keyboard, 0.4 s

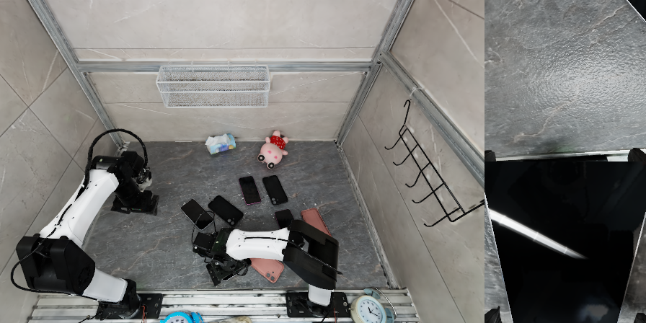R -41 865 220, 1 100 -1, 87 0 49, 85. L -345 718 370, -1 100 -2, 100 1 -9, 91. Camera 888, 0 77 64, 100 0 0

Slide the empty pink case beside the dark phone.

R> d1 r27 z6
